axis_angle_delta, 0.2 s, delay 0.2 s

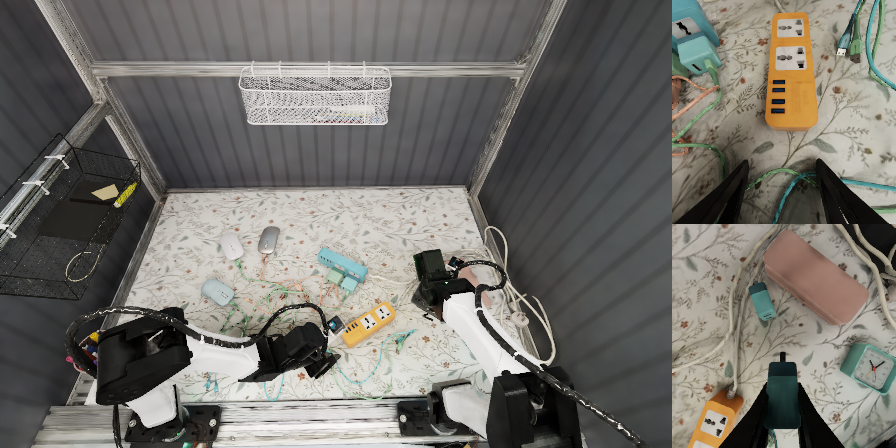R 249 -325 91, 37 -27 -89, -59 -81 0, 26. L 168 -46 17, 39 -56 -73, -84 -53 -4, 70. Camera -124 -63 885, 63 -1 -78, -2 -100 0

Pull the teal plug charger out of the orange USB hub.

right position: 2.1 -1.4 -2.1; rotation: -0.47 -0.77 0.43 18.2; gripper: 0.0
left position: 0.3 0.1 7.0; rotation: -0.93 -0.35 -0.11 8.1; gripper: 7.0
